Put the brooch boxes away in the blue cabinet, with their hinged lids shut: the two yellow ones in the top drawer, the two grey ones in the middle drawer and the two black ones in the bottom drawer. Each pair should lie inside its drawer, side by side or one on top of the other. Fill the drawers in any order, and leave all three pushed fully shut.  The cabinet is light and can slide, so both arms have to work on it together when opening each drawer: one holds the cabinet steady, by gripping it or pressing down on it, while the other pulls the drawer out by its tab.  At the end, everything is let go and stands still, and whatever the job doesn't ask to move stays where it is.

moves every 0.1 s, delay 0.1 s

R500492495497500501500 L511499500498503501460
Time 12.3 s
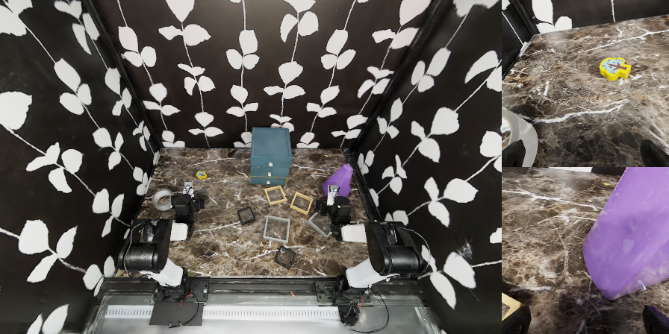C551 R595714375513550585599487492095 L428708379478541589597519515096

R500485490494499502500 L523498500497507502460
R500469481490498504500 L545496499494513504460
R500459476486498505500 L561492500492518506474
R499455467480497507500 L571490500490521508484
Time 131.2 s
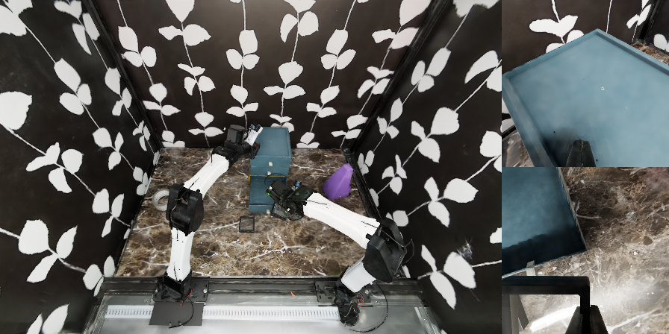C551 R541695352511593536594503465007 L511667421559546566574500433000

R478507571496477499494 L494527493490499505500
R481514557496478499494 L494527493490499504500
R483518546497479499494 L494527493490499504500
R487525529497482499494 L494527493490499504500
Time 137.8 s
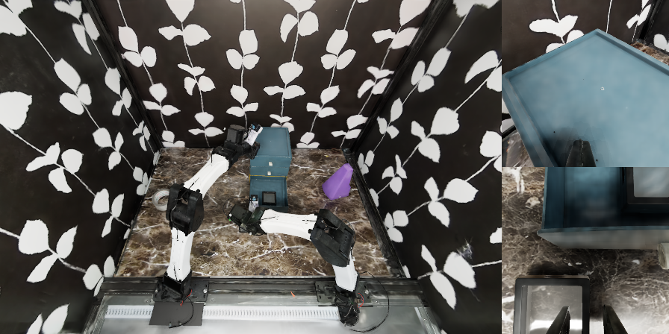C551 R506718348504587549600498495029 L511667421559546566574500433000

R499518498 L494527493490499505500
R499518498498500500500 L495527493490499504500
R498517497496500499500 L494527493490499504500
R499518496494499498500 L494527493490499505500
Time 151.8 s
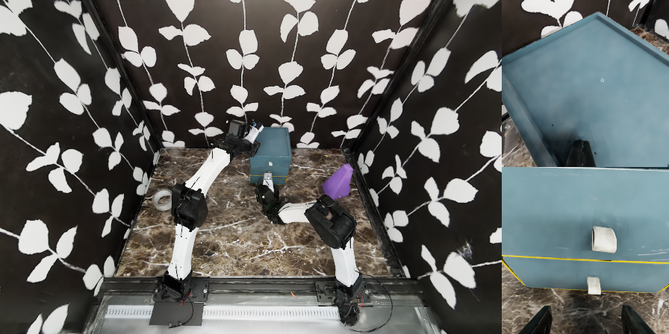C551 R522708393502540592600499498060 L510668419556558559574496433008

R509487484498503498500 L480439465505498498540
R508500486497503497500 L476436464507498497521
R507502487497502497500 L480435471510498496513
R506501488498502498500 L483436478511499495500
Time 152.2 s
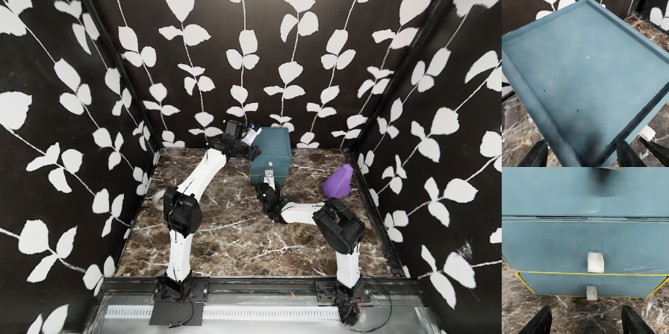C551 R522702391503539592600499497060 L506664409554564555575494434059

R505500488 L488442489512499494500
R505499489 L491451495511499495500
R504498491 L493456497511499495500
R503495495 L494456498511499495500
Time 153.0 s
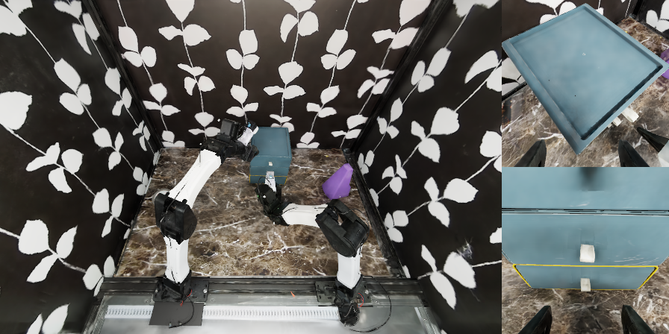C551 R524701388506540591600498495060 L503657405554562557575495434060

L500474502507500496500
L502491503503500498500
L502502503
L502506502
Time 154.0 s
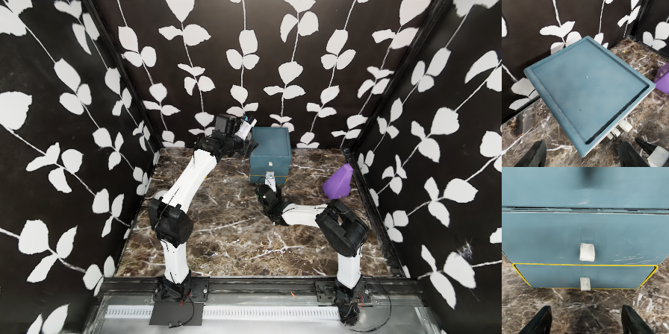C551 R524702388506540591600498495060 L502647405556554563575498434060

L501504500
L501503500
hold
hold
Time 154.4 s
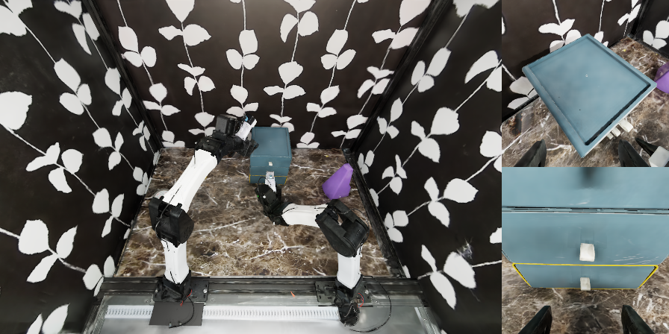C551 R524702388506540591600498495060 L502648405556554562575498434060

hold
hold
hold
hold
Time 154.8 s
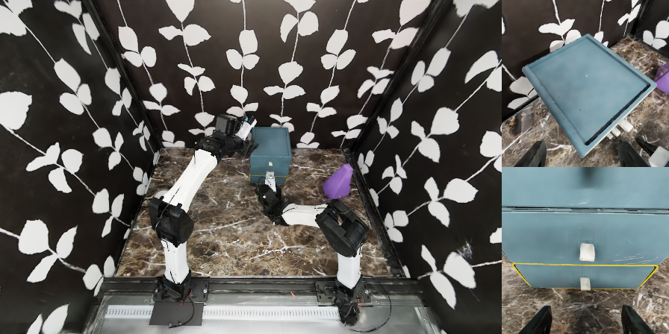C551 R524702388506540591600498495060 L502648405556554562575498434060

hold
hold
hold
hold
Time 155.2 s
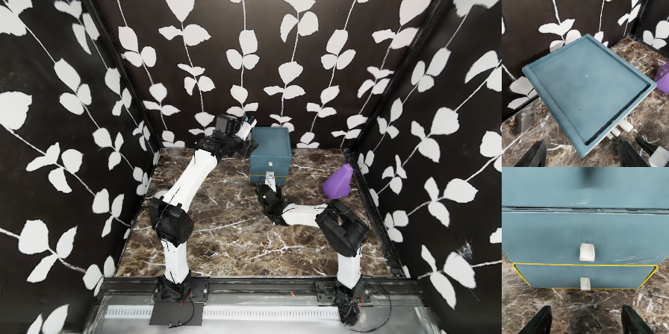C551 R524702388506540591600498495060 L502648405556554562575498434060

hold
hold
hold
hold
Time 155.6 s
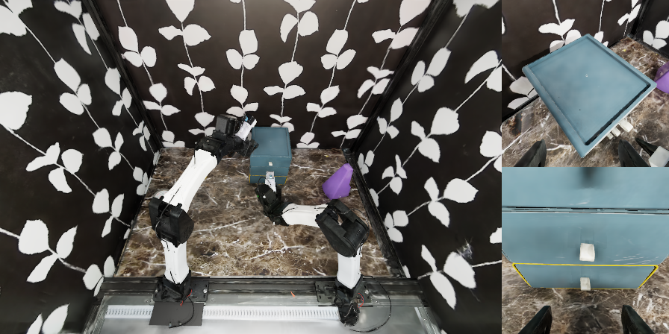C551 R524702388506540591600498495060 L502648405556554562575498434060

done
